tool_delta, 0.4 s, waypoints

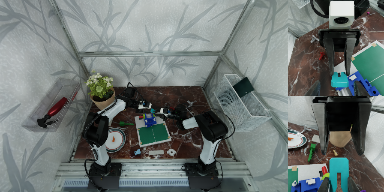R 79 746 474, -96 6 26, 22 -39 90, 27. L 37 706 474, 89 46 -1, -21 39 -90, 49. Camera 902, 0 77 64, 100 1 0

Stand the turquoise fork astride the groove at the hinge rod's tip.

R499500500500499501473 L488506518500496499499
